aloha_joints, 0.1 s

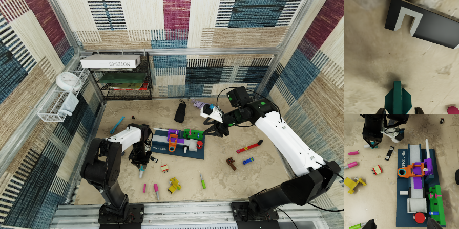R joints 21 86 91 -66 -39 -48, 281 -82 285, 11 72 -68, 98 -17 -2, 52. L joints -17 99 60 -67 4 -6, 210 230 43, -30 2 -95, -17 -98 4, 28. Camera -109 69 863, 63 0 -78, -2 -100 -1
[-0.299, 1.723, 1.052, -1.175, 0.067, -0.100, 0.31, 0.367, 1.502, 1.596, -1.158, -0.686, -0.842, 0.58]

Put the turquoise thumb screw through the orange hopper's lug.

[-0.311, 1.745, 1.028, -1.116, 0.038, -0.122, 0.29, 0.367, 1.502, 1.596, -1.158, -0.686, -0.842, 0.59]
